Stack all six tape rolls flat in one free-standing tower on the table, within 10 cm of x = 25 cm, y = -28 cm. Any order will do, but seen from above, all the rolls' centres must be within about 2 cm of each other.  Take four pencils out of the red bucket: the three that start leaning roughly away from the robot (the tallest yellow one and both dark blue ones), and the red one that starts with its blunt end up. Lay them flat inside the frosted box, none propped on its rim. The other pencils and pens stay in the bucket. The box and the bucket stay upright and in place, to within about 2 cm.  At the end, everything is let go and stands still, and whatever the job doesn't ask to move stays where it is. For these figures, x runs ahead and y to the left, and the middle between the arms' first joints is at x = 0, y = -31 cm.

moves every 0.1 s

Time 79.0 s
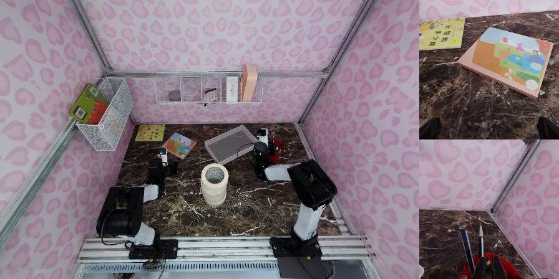C551 R582682397556509582576456453006 L441704378500546589600506498092

R487464498
R485456498
R484452498503501501500
R485452498
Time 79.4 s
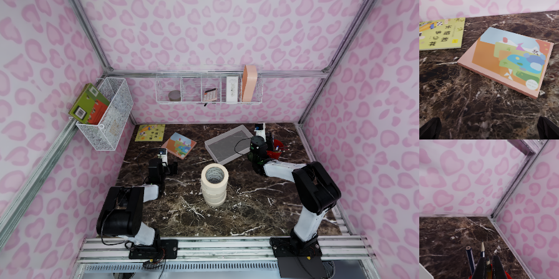C551 R577672399556509582576455453006 L441704378500546589600506498092

R484450498
R483448498501502500500
R482445498503502501500
R484444497505502503500
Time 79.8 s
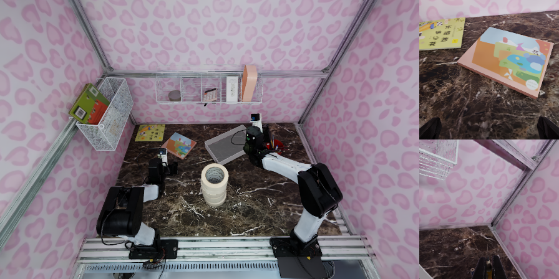C551 R570659402555508583576455453006 L441704378500546589600506498092

R491459495504502503500
R498473492503503502500
R502485491502503501500
R502487492503502501500
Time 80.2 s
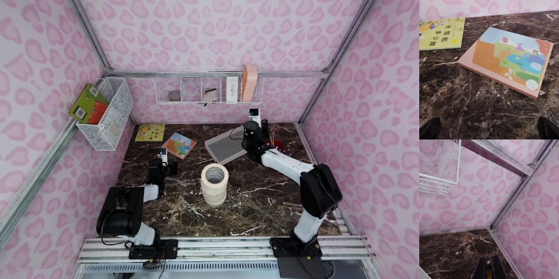C551 R568654402556508582576455453006 L441704378500546589600506498092

R501485492504502502500
R501485493504501502500
R501485493504501502500
R501488495504501502500
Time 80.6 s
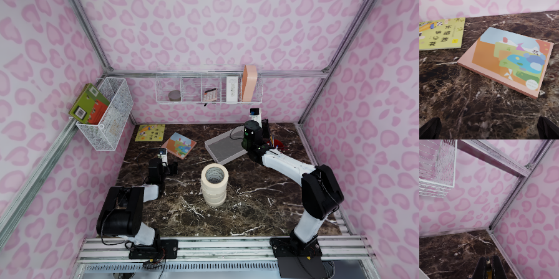C551 R568652401557508582576456452006 L441704378500546589600506498092

R501493497
hold
hold
R499501501
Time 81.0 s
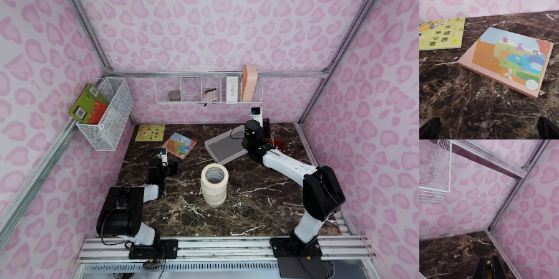C551 R569650400557506582576458450006 L441704378500546589600506498092

R499502501
R499502501
R499503501
R499503501
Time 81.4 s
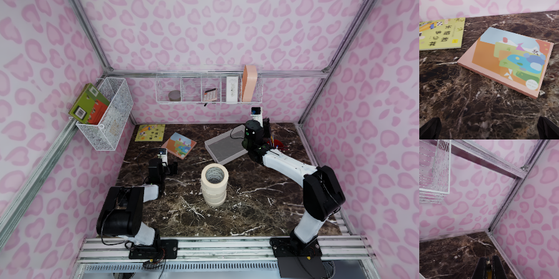C551 R569649400557506582576459449006 L441704378500546589600506498092

R499503501
R499503501
R499503501
R495506501493495495500
R490510502487491490500
R479513502479484483500
R470514501474478478500
R460514500472473475500
